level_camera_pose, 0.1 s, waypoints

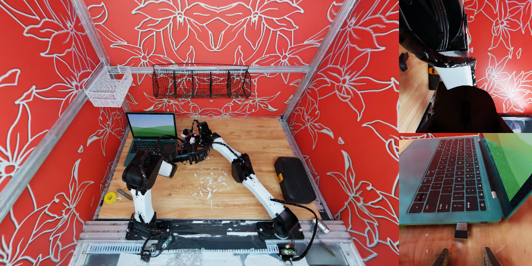R -108 858 629, -90 43 2, 3 3 100, 34. L 27 704 468, 98 -4 17, -5 -100 6, 58. Camera 870, 0 76 65, 100 0 0
R473714407410543502503503600034 L507676367598496517495400506058

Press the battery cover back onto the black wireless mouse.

R472711408409541503503501600034 L507676367598496517495400507017
